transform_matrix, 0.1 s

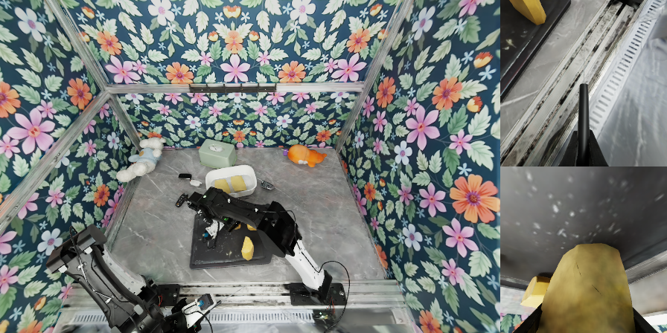R 264 11 78, 26 -29 -92, 75 67 0, 65. L -58 85 92, 32 -57 -76, -87 -50 1, 9. Camera -112 -63 889, 63 0 -78, -1 -100 -1
right matrix: -0.611 0.746 0.265 0.264 0.687 0.665 -0.293 0.011 -0.395 0.003 -0.919 0.078; gripper: 0.065
left matrix: 0.383 -0.866 0.322 -0.058 -0.652 -0.500 -0.570 0.085 0.655 0.008 -0.756 0.092; gripper: 0.009

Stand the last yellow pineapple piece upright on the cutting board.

right matrix: -0.602 0.752 0.266 0.264 0.696 0.659 -0.285 0.012 -0.390 0.014 -0.921 0.082; gripper: 0.088
left matrix: 0.382 -0.866 0.322 -0.058 -0.652 -0.500 -0.570 0.085 0.655 0.008 -0.756 0.092; gripper: 0.001
